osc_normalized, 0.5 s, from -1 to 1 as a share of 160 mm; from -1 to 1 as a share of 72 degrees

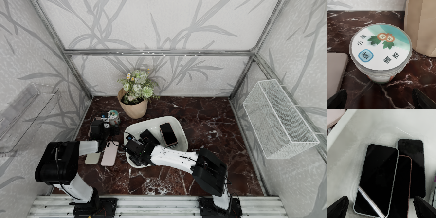R 254 91 82, 50 20 -84, 66 -72 22, 87. L 434 317 56, 84 2 -55, 2 -100 0, 87. Camera -60 -28 847, 62 0 -78, 0 -100 0

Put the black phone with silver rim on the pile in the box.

[0.157, 0.096, -0.184, 0.019, -0.002, -0.014, -0.99, 0.000, 0.000, 0.000, 0.000, 0.000, 0.000, -1.00]
